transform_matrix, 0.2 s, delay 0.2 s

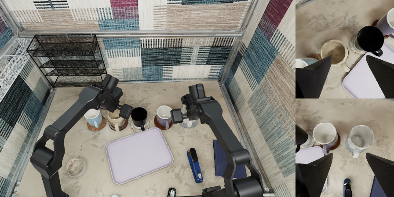R 360 -254 175, 49 7 -87, 14 -99 0, 70. L 407 78 173, 35 -23 -91, -48 -87 4, 70. Camera -101 -60 883, 63 -1 -78, -4 -100 -2
right matrix: 0.861 0.145 0.488 0.360 0.126 -0.989 0.072 -0.254 0.493 0.000 -0.870 0.175; gripper: 0.070
left matrix: 0.804 -0.485 0.345 0.407 -0.428 -0.874 -0.231 0.078 0.414 0.038 -0.910 0.173; gripper: 0.070

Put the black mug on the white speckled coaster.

right matrix: 0.862 0.143 0.487 0.360 0.124 -0.990 0.071 -0.254 0.492 -0.001 -0.870 0.175
left matrix: 0.826 -0.334 0.454 0.357 -0.290 -0.943 -0.165 0.170 0.483 0.005 -0.876 0.173
